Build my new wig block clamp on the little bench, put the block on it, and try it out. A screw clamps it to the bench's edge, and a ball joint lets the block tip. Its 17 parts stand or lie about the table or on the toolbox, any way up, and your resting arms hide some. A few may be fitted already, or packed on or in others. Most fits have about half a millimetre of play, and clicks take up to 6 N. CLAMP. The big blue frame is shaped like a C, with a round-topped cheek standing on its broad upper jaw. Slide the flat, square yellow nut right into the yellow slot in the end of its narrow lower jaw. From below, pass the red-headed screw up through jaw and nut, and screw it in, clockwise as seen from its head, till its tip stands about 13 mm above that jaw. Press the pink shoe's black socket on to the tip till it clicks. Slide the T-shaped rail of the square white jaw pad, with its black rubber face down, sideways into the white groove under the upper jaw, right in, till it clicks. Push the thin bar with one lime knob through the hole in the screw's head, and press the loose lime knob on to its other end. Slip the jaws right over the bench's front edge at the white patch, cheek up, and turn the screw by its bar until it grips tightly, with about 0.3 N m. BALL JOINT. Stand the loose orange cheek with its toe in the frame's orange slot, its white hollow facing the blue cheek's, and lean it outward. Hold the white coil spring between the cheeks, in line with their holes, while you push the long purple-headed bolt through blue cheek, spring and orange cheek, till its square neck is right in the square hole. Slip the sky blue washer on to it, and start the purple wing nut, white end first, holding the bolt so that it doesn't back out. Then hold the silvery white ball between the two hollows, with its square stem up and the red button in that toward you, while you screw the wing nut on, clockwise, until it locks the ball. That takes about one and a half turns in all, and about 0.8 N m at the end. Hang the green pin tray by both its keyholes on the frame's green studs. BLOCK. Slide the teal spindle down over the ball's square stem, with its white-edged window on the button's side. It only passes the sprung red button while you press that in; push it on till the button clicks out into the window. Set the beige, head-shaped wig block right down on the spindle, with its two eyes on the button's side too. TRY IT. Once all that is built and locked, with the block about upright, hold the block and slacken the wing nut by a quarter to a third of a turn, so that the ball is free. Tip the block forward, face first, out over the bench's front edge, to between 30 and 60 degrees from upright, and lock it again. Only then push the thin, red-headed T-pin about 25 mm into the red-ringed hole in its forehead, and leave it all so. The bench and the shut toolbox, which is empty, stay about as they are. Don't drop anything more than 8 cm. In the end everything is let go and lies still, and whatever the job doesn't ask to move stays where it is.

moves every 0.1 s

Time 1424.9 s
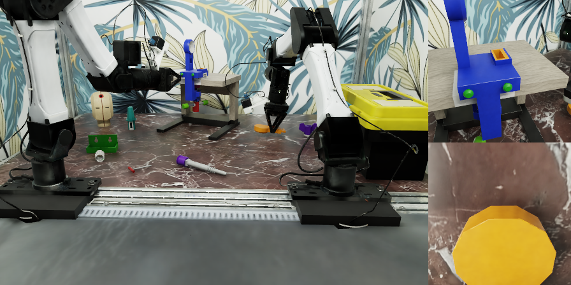C519 R548585526491600501503500600032 L472539516559510580581500441028

R516422517523512495490
R519417517527514495490
R521421514527516494490
R522427511526517495490
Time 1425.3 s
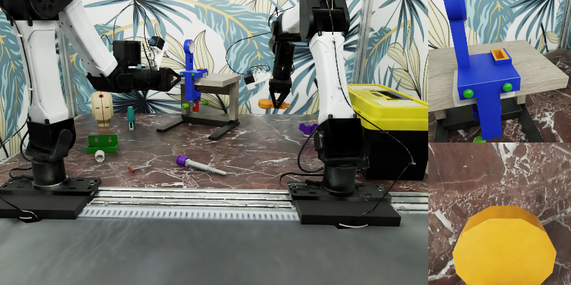C519 R550566528495598520512481597032 L472539516559510580581500441028

R522431510526517495490
R523431507527518496490
R522428506528518497490
R523424503530519498490
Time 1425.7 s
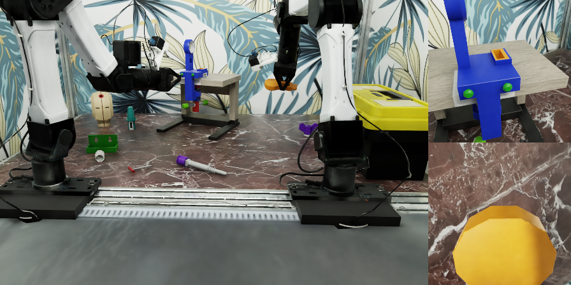C519 R556548528503591541526460588032 L472539516559510580581500441027

R523423502531519499490
R523424498530519500490
R523424497531519501490
R523425494531519502490
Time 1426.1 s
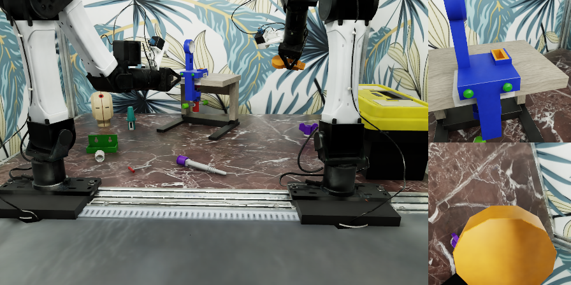C519 R560530525510580559539442572032 L472539516559510580581500441027

R523425490531518503490
R522425488531518504490
R522425486532518505490
R515431491531515507490
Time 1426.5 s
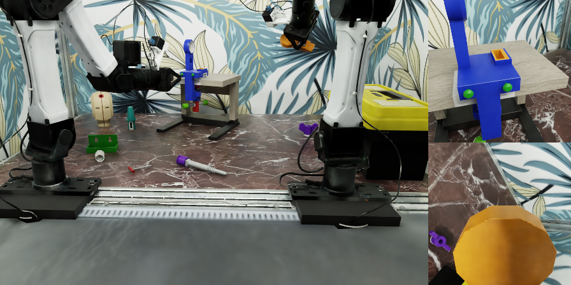C519 R564514520516566573550431552032 L472539516559510580581500441027

R509437495531513509490
R493450511527506513490
R480462523524500517490
R481468524520498515490
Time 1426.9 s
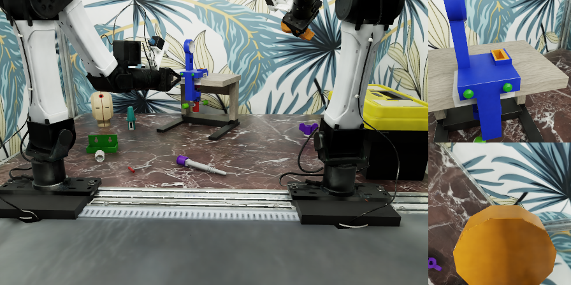C519 R562506521513555583560430537032 L472539516559510580581500441027

R476476528518496516490
R471481532516494517490
R472481530515494516490
R468481531516492517490
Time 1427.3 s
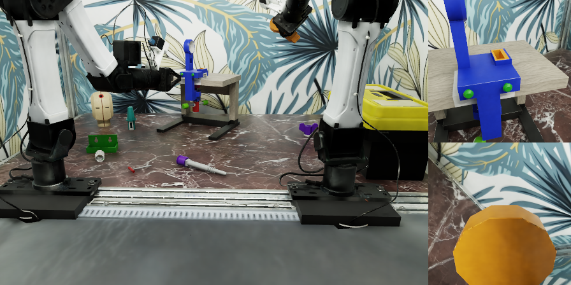C519 R554507528500551586568437538032 L472539516559510580581500441027

R466478530516491519490
R471476526516492516490
R467477526515491517490
R464477526515490519490
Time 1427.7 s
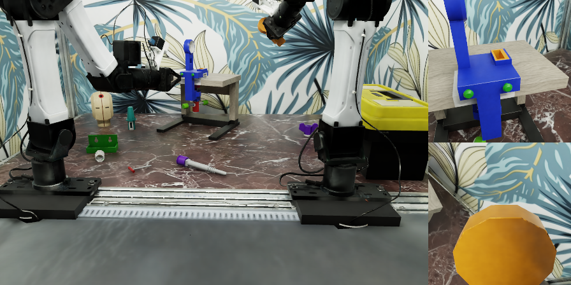C519 R544509535485546587573446541032 L472539516559510580581500441027

R469476521514492517490
R466478521514490518490
R464477520514489519490
R470476517513491516490
